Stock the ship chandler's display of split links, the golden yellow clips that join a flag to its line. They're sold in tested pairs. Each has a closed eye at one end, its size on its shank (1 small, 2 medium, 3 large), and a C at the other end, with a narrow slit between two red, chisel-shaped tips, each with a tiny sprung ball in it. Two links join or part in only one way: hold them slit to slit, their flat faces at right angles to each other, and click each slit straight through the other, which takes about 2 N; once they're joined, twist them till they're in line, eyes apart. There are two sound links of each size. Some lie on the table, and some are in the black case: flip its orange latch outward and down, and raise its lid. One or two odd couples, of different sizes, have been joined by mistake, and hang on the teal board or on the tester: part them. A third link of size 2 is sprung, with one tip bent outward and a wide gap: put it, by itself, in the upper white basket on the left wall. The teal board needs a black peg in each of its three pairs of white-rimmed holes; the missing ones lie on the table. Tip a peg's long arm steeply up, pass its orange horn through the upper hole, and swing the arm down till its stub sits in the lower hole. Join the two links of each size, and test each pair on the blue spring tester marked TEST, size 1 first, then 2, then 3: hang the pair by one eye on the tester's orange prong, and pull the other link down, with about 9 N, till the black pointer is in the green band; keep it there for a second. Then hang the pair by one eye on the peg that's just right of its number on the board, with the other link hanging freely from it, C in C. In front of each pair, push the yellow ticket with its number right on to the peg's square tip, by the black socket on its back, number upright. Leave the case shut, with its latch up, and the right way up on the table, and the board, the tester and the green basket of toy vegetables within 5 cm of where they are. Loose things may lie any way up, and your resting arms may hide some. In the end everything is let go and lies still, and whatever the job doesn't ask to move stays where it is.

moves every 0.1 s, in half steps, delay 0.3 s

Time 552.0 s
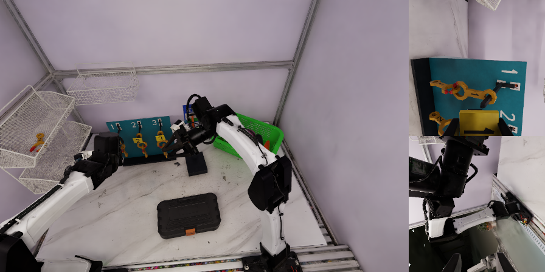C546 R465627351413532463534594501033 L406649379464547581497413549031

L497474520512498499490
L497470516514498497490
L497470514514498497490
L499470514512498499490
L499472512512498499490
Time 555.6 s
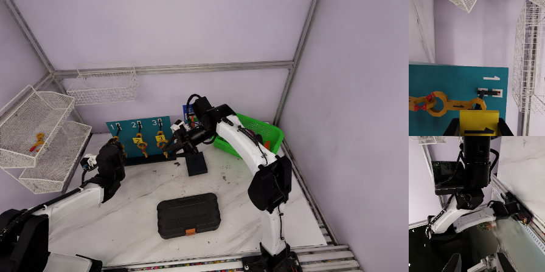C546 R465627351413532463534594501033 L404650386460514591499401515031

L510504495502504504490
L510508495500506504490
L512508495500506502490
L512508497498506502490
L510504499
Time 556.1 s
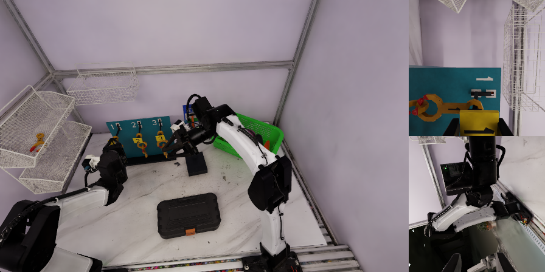C546 R465627351413532463534594501033 L404650386459505591502400506031

L506504498
L504504498
L504504498
hold
hold
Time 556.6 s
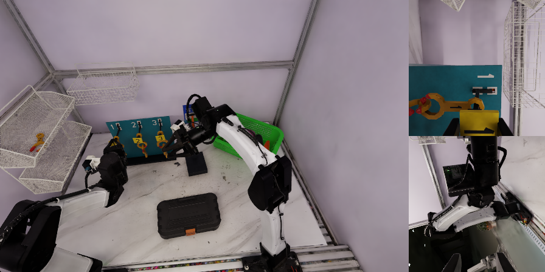C546 R465627351413532463534594501033 L405650386460504592503400506031

hold
hold
hold
hold
hold
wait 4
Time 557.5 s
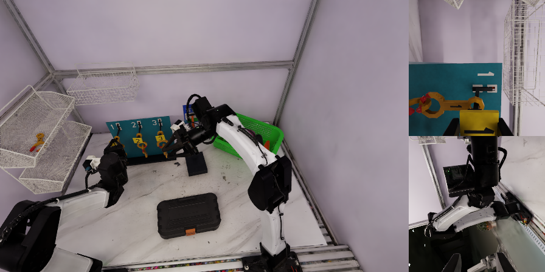C546 R465627351413532463534594501033 L405650385461504592503400506031

hold
L500502506502498498490
L499504512504496498490
L499504518506496496490
L501502522510496497490
L499502520506496496490
L499502516504496496490
L499502512
L499502512
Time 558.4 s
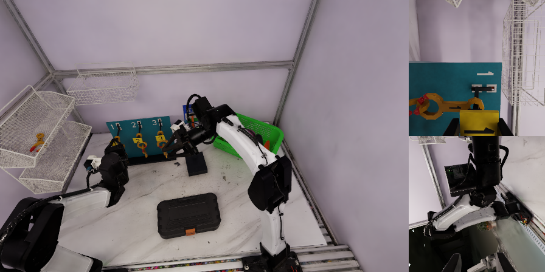C546 R465627351413532463534594501033 L406651387461502592502400503031

L499502512
L499502512
L499502508
L500500500
hold
hold
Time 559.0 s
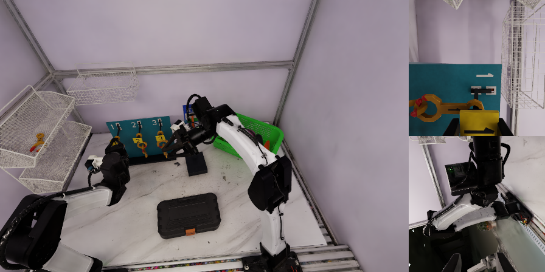C546 R465627351413532463534594501033 L405651387459501591501400502031

hold
L498500500500500500518
L498500500500500500518
L500500500500500500516
L500494500
L500490500
L500490500
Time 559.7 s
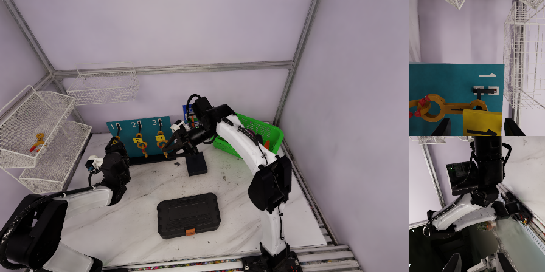C546 R465627351413532463534594501033 L405652387459503591501400504047

L504490470
L508490440
L506490432
L505486422
L501488426
L499496426
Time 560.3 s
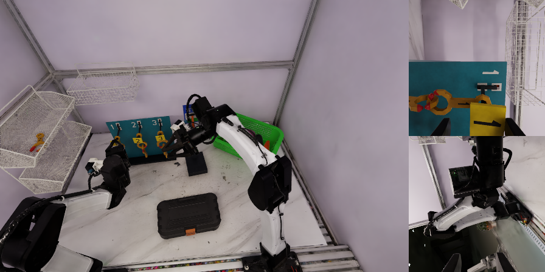C546 R465627351413532463534594501033 L407652383461503592502400504047

L495498448
L493502457498494502500
L494508462496494502500
L497508458496496502500
L494506462
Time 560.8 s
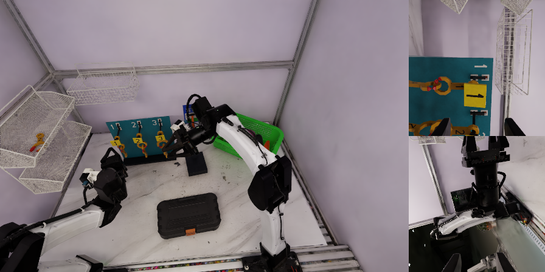C546 R465627351413532463534594501033 L408650371461500592500400500047

L494508468
L494510472496496502500
L496512472496496502500
L496510472
L496510474
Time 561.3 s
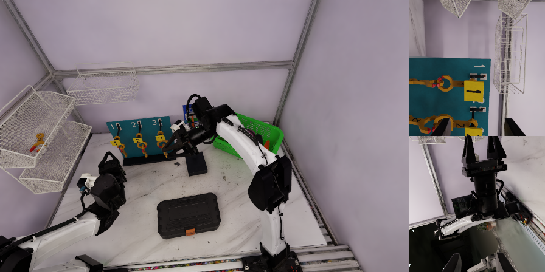C546 R465627351413532463534594501033 L408649366461500592500400500047

L495510480
L495510486
L495510490
L495510492
L495510492
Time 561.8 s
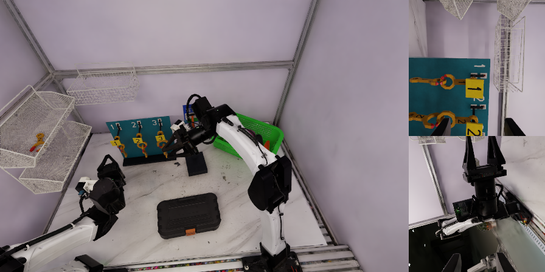C546 R465627351413532463534594501033 L409649362460500592500400500047

L495508492
L497508492
L498504496
hold
hold
hold
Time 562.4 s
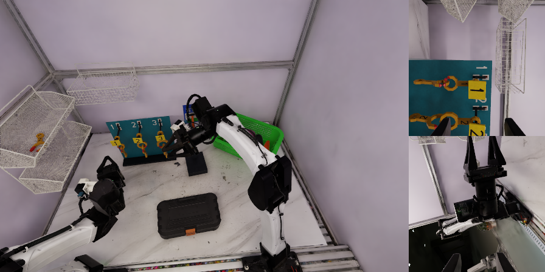C546 R465627351413532463534594501033 L408650361459501591501400502047

hold
hold
hold
hold
hold
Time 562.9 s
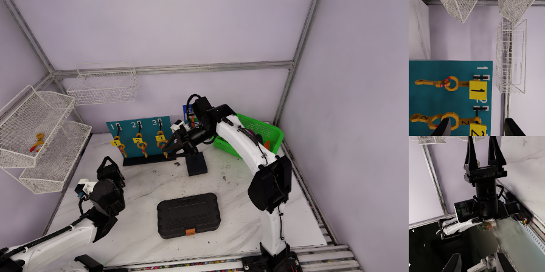C546 R465627351413532463534594501033 L408651361459501591501400502047

hold
hold
hold
hold
hold
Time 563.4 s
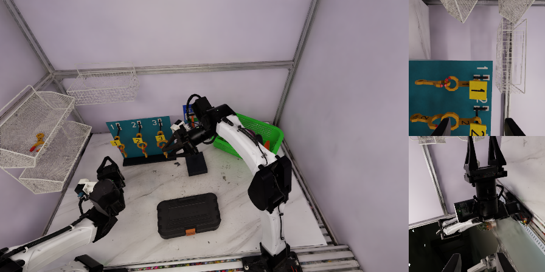C546 R465627351413532463534594501033 L408651361459501591501400502047

hold
